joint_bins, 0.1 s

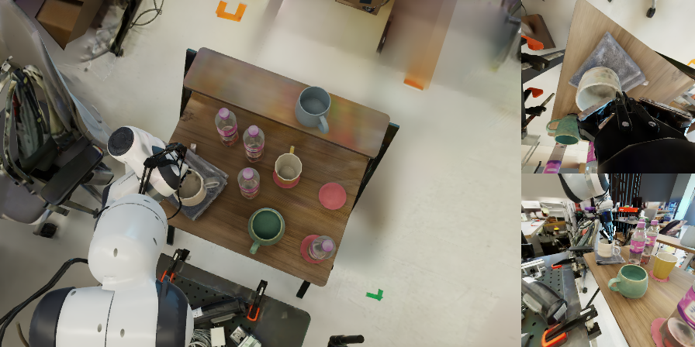R joints 13 35 12 -112 -39 144 116, 574 228 104, 14 -20 -97, 87 50 2, 8. Camera 391 -90 1264, 22 10 -97, 40 -91 0

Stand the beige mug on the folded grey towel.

128 128 128 128 127 128 128 1
